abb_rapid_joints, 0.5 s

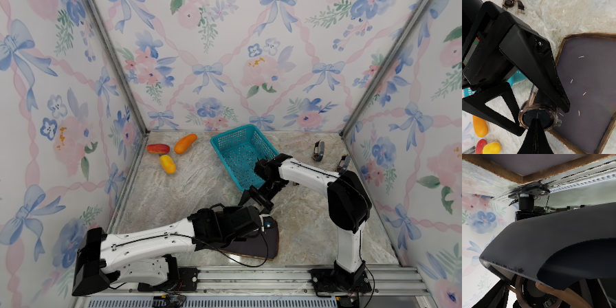R joints 38 116 88 -78 -72 71, 174 37 177, -66 70 -29, -72 -70 -4, 67. L joints -72 66 55 -44 -26 26, 160 50 191, 58 -36 -73, -81 -12 -58, 0. Camera -125 106 871, 63 -2 -77, 0 -100 2
T_ROB_R: MoveAbsJ [38.1,116.2,88.3,-77.9,-71.8,70.6], vmax, fine, tool0;
T_ROB_R: g_MoveTo 66.7;
T_ROB_L: MoveAbsJ [-72.0,65.6,54.5,-44.0,-26.3,26.5], vmax, fine, tool0;
T_ROB_L: g_MoveTo 0.0;

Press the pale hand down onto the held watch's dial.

T_ROB_R: MoveAbsJ [38.1,116.3,88.3,-77.9,-71.8,70.6], vmax, fine, tool0;
T_ROB_R: g_MoveTo 61.7;
T_ROB_L: MoveAbsJ [-72.0,65.9,54.0,-43.5,-26.4,26.6], vmax, fine, tool0;
